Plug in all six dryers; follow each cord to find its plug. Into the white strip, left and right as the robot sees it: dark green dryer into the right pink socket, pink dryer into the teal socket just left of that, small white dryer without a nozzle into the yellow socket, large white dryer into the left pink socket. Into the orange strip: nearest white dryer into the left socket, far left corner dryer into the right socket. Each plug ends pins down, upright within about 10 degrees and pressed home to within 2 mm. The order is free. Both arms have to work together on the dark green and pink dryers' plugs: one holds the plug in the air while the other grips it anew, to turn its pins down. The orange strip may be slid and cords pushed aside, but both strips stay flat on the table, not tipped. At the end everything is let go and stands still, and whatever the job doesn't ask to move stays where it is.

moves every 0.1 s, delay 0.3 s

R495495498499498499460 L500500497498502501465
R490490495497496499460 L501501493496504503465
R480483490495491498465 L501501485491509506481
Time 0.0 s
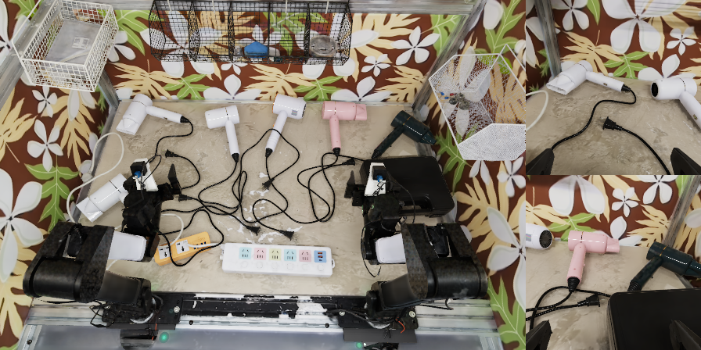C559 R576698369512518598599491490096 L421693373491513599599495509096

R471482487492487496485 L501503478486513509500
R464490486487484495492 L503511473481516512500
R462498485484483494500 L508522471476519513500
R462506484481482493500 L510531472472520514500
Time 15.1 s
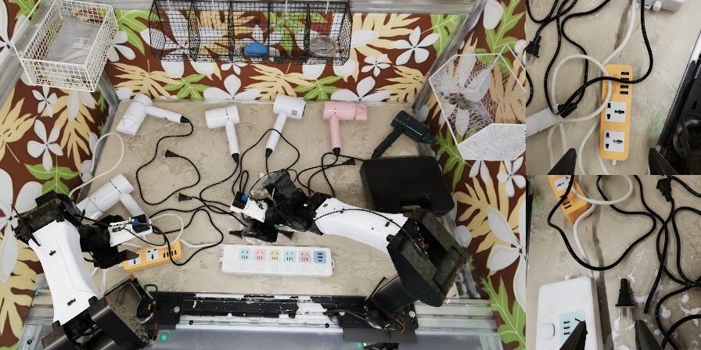C559 R487704329431572503520515597040 L419692315538590520531508405060

R504508505507499493500
R501509504505499496500
R500509503503500498500
R499509502
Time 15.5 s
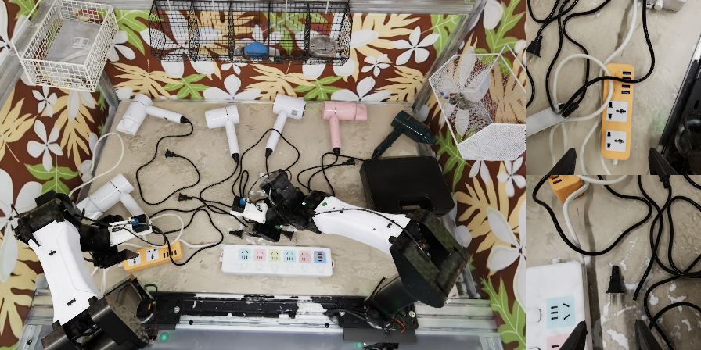C559 R490707330439579507518505598040 L418692316537590521531509405060

R499510502
R498510503
R497509503
R497506504
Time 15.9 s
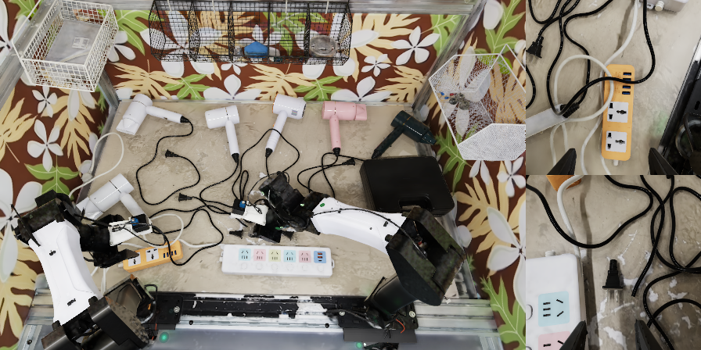C559 R491709330442581507517503598040 L419692316537590521531509405060

R496502504
R496500504
R497500503
R498500503
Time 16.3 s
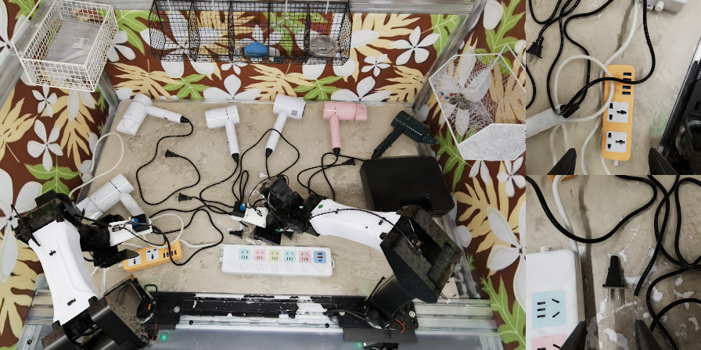C559 R491712330442581507517503599040 L419692316538590521531509405060

R498500503
R498501502
R499501501
hold
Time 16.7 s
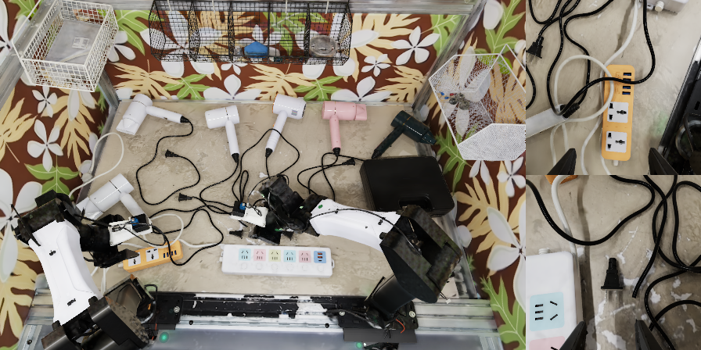C559 R491712330441581508517502598040 L419692316538590521531509405060

hold
hold
R497505499500500499500
R495510498
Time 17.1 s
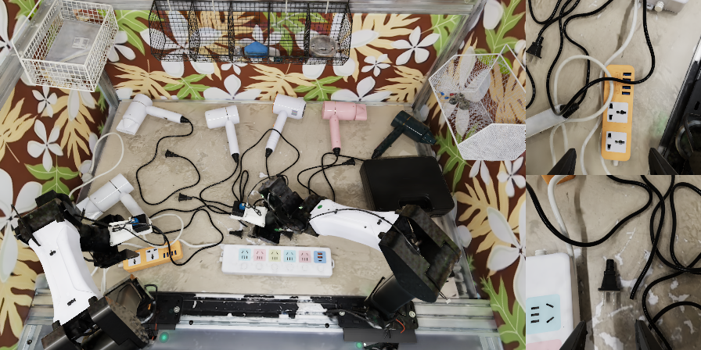C559 R491712331441580509517501598040 L419692316538590521531509405060

R493514498499500498500
R493515499
R492513501499501499500
R491511502
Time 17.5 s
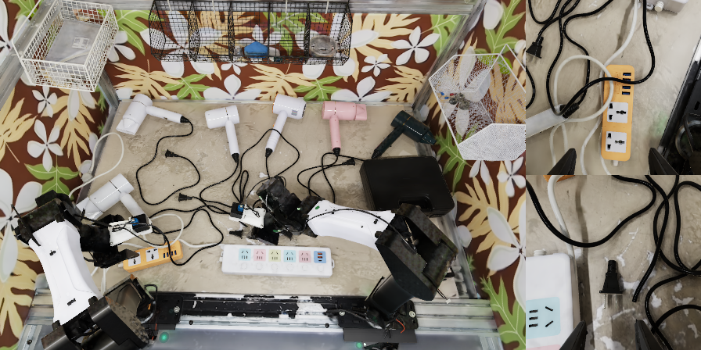C559 R490714330442581509516501599040 L419692316538590521531509405060

R493506502
R492504503
R492503504
R492505504
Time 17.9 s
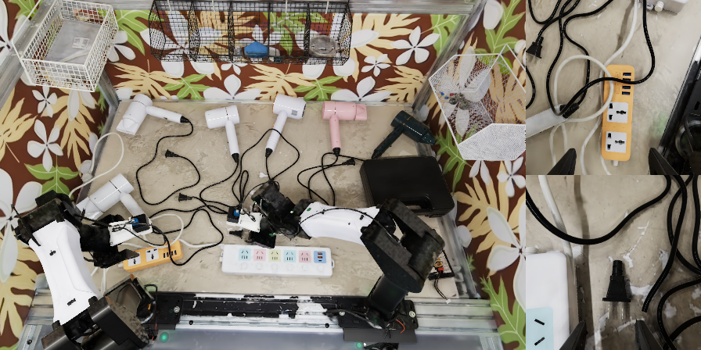C559 R488720330444583507515502599040 L419692316538590521531509405060

R493503503
R493502503
R493503501
R492504501
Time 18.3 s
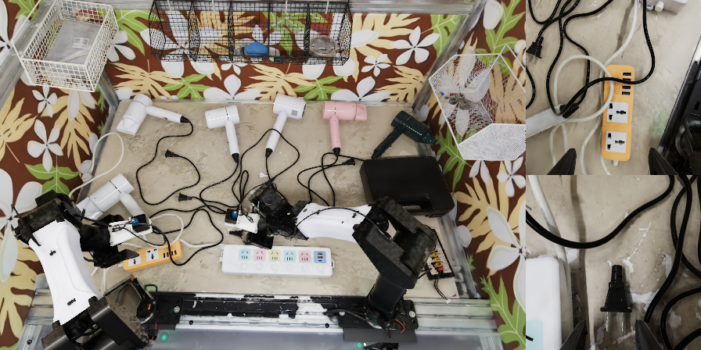C559 R486722330444582508516501599040 L419692316538590521531509405060

R493504500
R494503500
R496501499
R497500498
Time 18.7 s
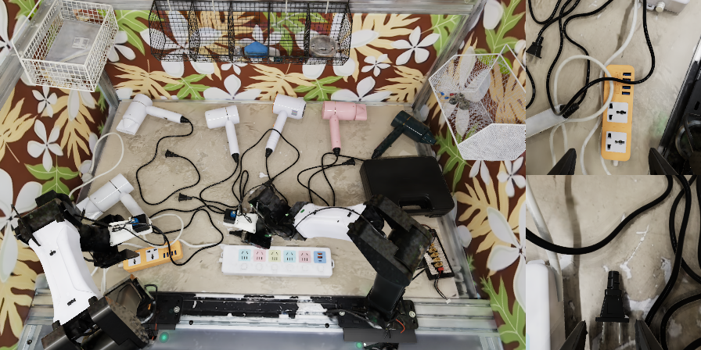C559 R485723331443582509516500599040 L419692316538590521531509405060

R497499498
R497499498
R497499498
R498499498
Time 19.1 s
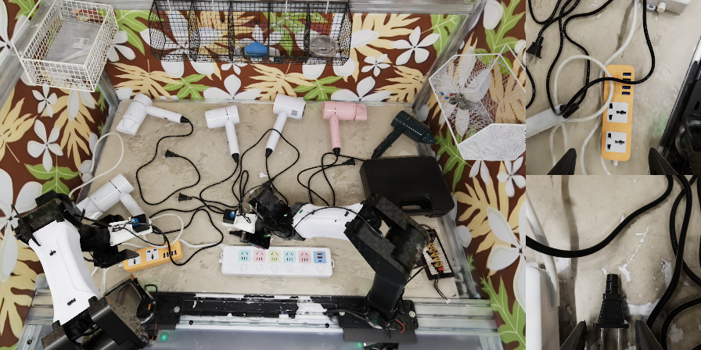C559 R484724331443582510517500599040 L419692316538590521531509405060

hold
hold
hold
hold
R500500500499499500460
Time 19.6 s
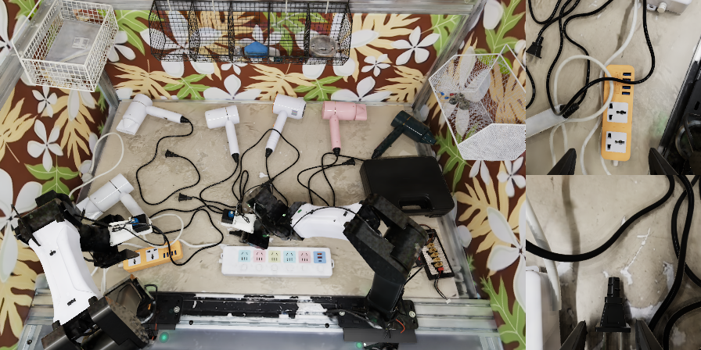C559 R484724331444582509517501599040 L419692316538590521531509405060

R500500500499499500460
R500499501500499500477
R500500501501500500477
R500500502501500500477
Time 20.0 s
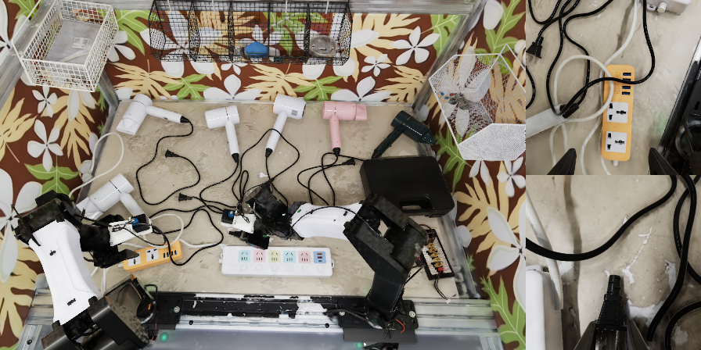C559 R484724331444582508517502599024 L419692316538590521531509405060

R500499502
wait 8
R500490501 L502499501500500498475
R500480501 L505498502500500495475
R498465501500500501490 L511496503499499491487
R497452501500499503490 L516494505499498487500
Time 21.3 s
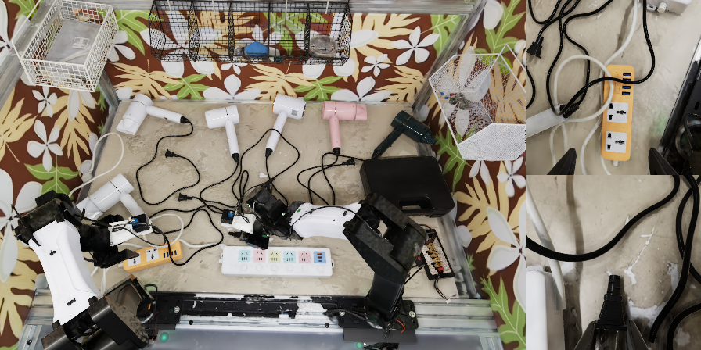C559 R484724330444582507516503599024 L419692316538590521531509405054

R498456500500499504490 L515494504499498488500
R494463495497495507490 L518492505499498486500
R491472489493492510490 L521491505498498484500
R485474487491489514490 L524490506498497481500
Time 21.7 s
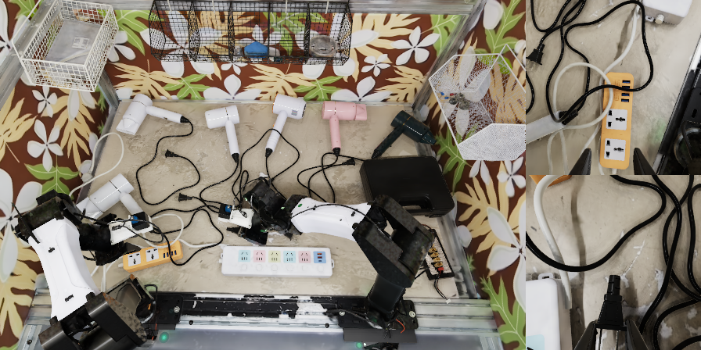C559 R482715332443582508516502599024 L421692317543588521532507406036

R480470488490487518490 L525489507498497480500
R476470487490486520490 L526489507498496479500
R472471488490485521490 L526489506497497479500
R471477487490485522490 L526489506497496478500
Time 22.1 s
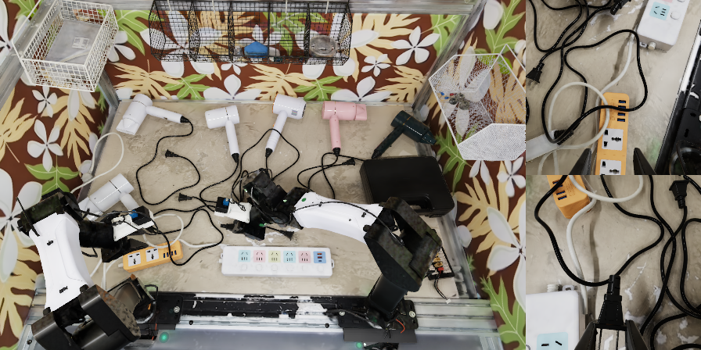C559 R479707330436577500510508599024 L426690318555581520533501406036

R472479488490484522490 L526487506497496478500
R473480488490485523490 L526487507497496478500
R472478490490485524490 L525487507497496479500
R473480490490486524490 L525490507498496481500
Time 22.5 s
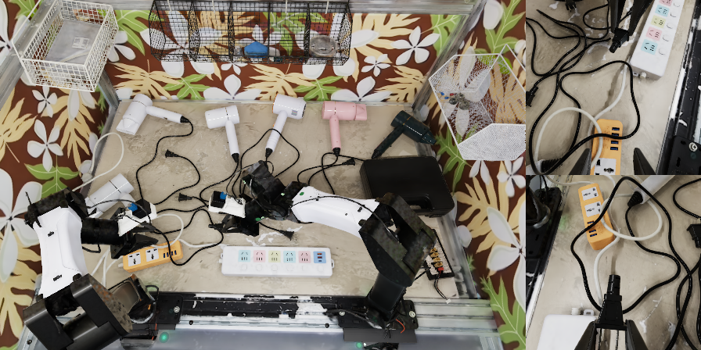C559 R472702328425564485496518598024 L433689320569570519534492406036

R476481491491487522490 L523494508498497485500
R481483493493489519490 L520496509499497488500
R486483495495491515490 L515498510501497493500
R490485496497493512490 L511499509502496495500
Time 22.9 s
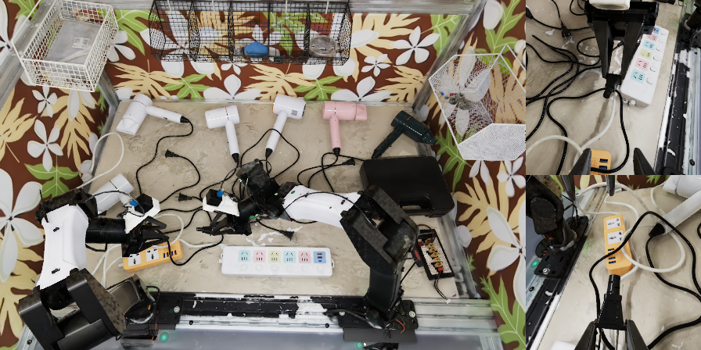C559 R464700326417548470480525595024 L440687321580557518533482408036

R493487497497495509490 L509500508502497497500
R495491497497496508490 L508501508501497498500
R496494497497496506490 L508501508501498498500
R496496497497496506490 L508502508501498498500
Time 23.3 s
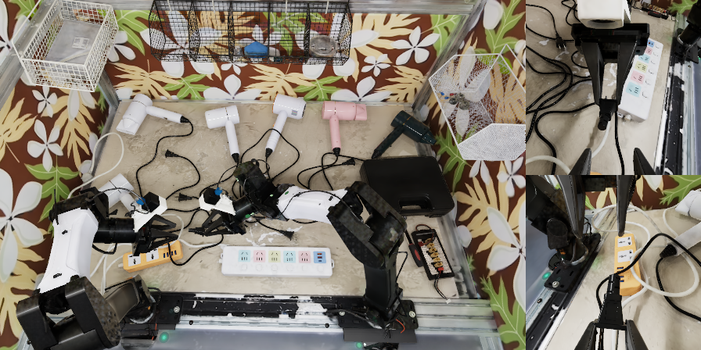C559 R460698325415536463471526592024 L445687322584552518533478408036

R497496497498497505490 L506500507502498498500
R498495498498498504490 L503499506502498498500
R499495498499498503490 L501497506502498499500
R500496498499498502490 L501497504
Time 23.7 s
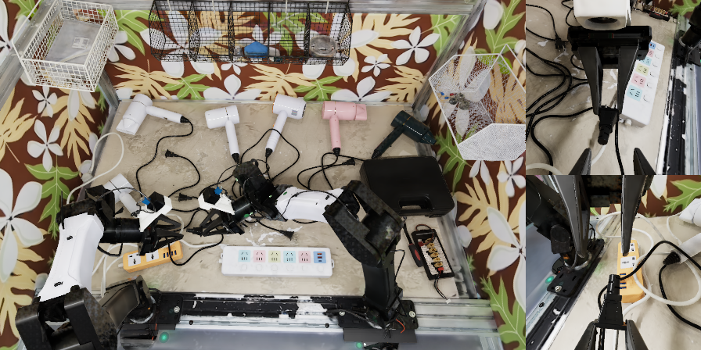C559 R459698324414532460468526591024 L448689323584551518533478408036

R500496498499498502490 L501497503
R500497498 L501497503
R500498499 L501498502
L501498502
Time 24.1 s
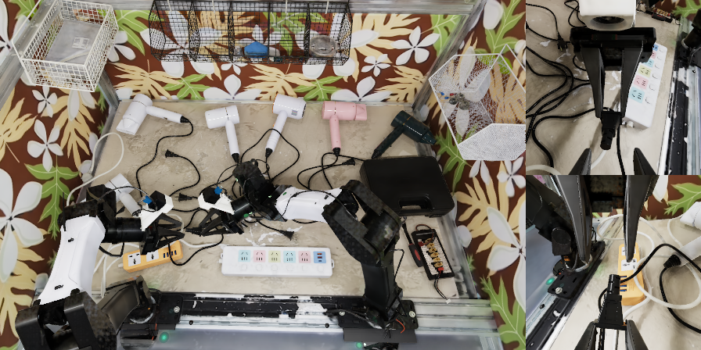C559 R459697324414531459467526591024 L448689324584551519535477409036

hold
hold
hold
hold
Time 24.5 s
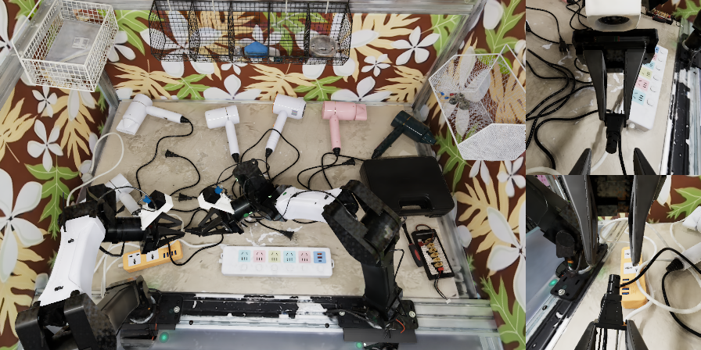C559 R459696324414529458465526590024 L448688324584550520535478409036

L505505500496504499500
L509508501493507498500
L511511502491509498500
L506508504494506498500
L505504505498502500500
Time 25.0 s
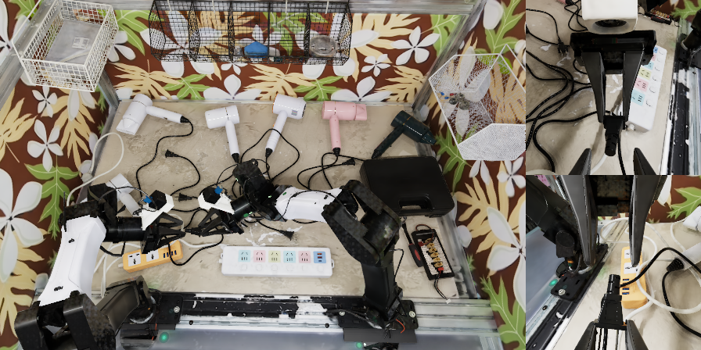C559 R459696324414529458465526590024 L449688324585550518532478408036

L505501505
L507502504
L507504503
L507505503
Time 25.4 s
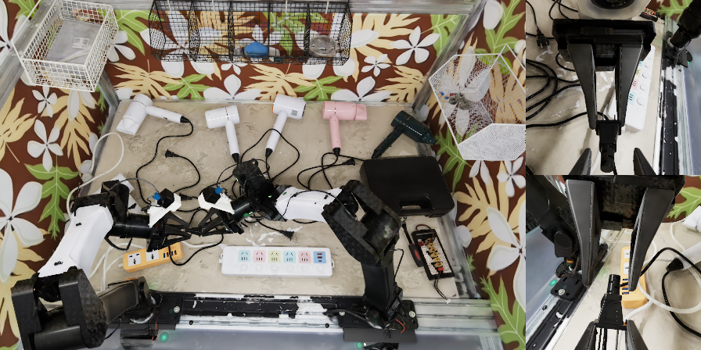C559 R459696324414529458465526590024 L452692324587549508526469408036

L505504504
L503503504
L501502503
L500502502
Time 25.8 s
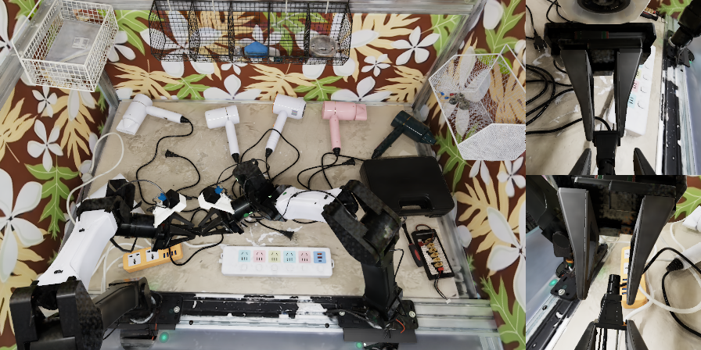C559 R459696324414529458465526590024 L455693324586550508525470408036

hold
hold
hold
L500501500500500500464
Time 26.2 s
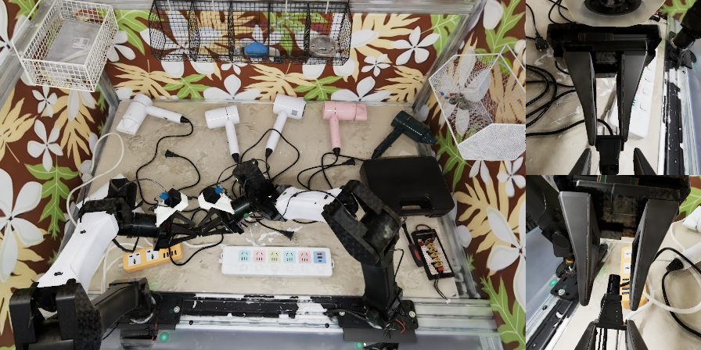C559 R459696324414529458465526590024 L455693325586550509526470408036

L500500500500500500464
L500500500500500500485
L500500500500500500486
L500500499500500500486
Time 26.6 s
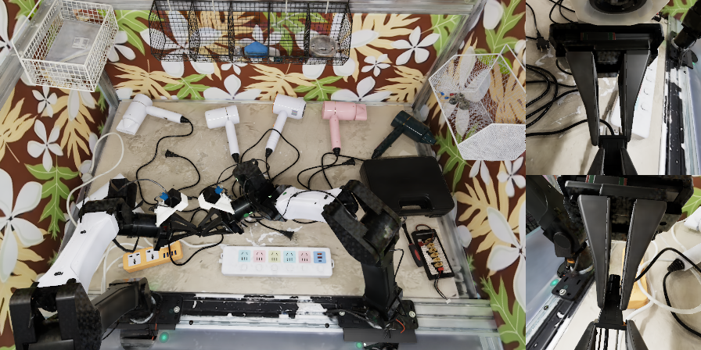C559 R459696323414529458464526590024 L455693325586550509527471408015

hold
R499501501500501500519
R499501501500501500519
R500501501500501500517
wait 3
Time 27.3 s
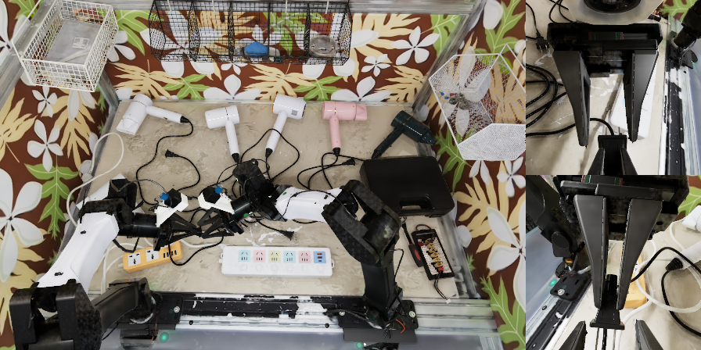C559 R459696324414529459465526590041 L455693325586550509527471408015

R506499501 L498499500
R511497504 L497498500
R520493506500500499500 L489494499
R526487506 L481489499499499500490
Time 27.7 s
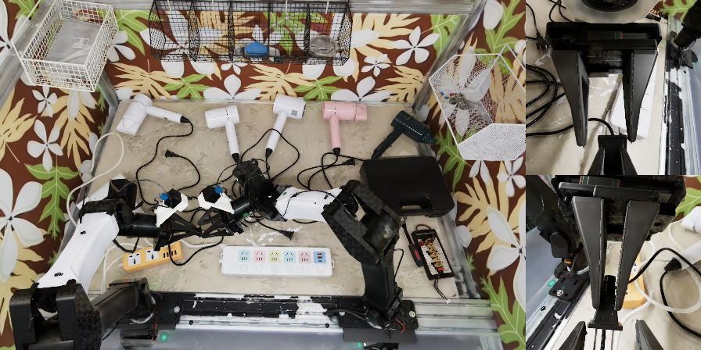C559 R459696324413529459466526590041 L455693325586550509527471408015

R530482502502501496500 L478489499497495503490
R530474497503502495500 L480491496495493506490
R531476493504503492500 L481496492491490510490
R532482493504505490500 L478498493488486513490
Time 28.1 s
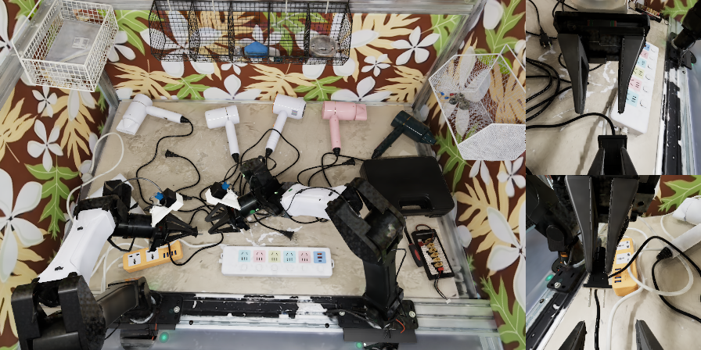C559 R464698328413531462470528591041 L452692325586550510529469410015

R534492495504507488500 L476500494486483515490
R535497496503508486500 L474501495484481516490
R535498496503508486500 L473502495483480516490
R534498497504507486500 L472502495482480516490
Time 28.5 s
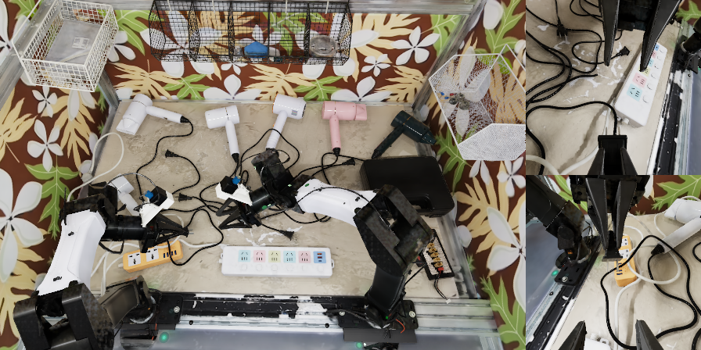C559 R472690328413538467476526594041 L447690324581555517541466415015

R535499496504507486500 L471503495482479516490
R535501496504507486500 L471503495482479516490
R536503495503507486500 L470502494483478516490
R536504495503508487500 L469501494483478517490
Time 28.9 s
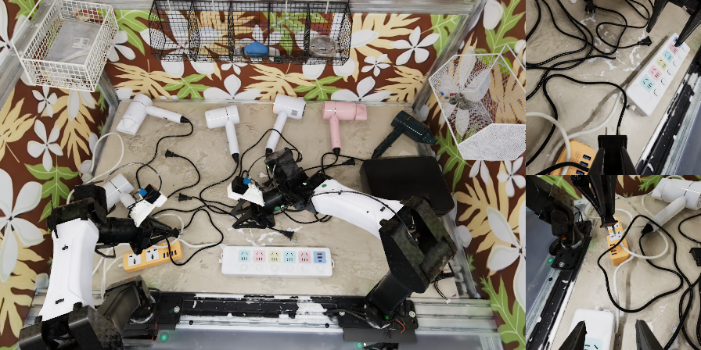C559 R481690328416549476488525596041 L440690323570568523560462430015

R536505495504508487500 L469501494484478517490
R536506495504507487500 L468501495484478517490
R536506496504507487500 L468501495484477517490
R536508496504507487500 L467500495484477518490
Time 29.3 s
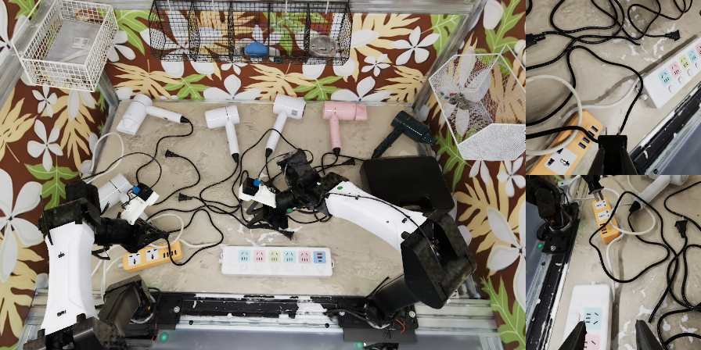C559 R491690328421560485499523597041 L434690321556579525577462449015

R536510495504507486500 L467500495484477518490
R536511495504507486500 L466499494484477518490
R535511496504507486500 L466499494485478518490
R536513497504508487500 L466498494485478518490
